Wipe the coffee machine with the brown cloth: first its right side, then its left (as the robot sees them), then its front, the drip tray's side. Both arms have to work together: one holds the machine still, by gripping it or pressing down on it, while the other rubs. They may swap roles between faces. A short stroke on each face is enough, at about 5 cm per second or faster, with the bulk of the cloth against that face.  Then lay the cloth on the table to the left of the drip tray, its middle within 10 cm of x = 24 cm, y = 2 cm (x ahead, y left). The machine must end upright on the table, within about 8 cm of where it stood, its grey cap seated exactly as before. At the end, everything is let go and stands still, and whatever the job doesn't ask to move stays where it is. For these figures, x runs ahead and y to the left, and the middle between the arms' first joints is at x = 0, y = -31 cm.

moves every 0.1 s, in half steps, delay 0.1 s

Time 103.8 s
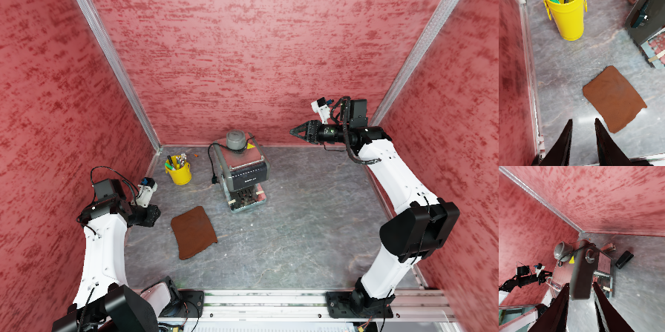C551 R539614381419538545557566548028 L418662327507588548599501484028

L509502501500504496500
L507502500
L507502500
L509502501
L509502501
L507502500
L507502500
L507502500
L509502501
L509502501
L507502500
L507502500
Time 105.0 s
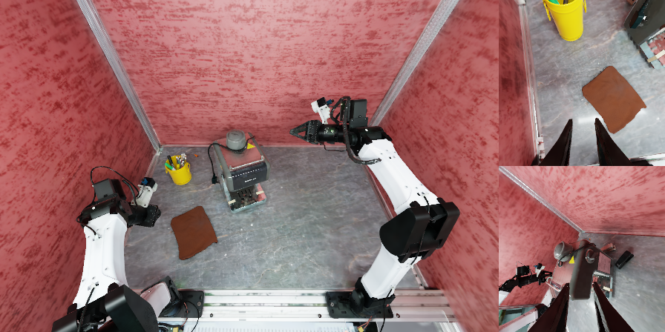C551 R539614381419538545557566548028 L418662327507588548599501484028

done
